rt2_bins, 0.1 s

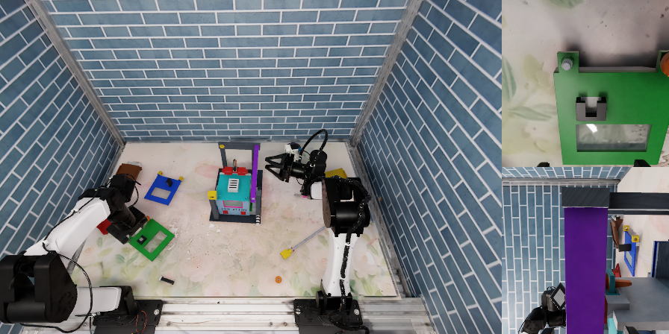R 467 -143 167, 31 95 -1, 2 -2 -100, 44. L 225 323 95, 5 8 -100, 84 -54 -1, 53. Camera -120 -86 875, 63 1 -78, 0 -100 -2

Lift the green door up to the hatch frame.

0 128 128 128 128 128 128 138 128 129 122 128 128 128 112
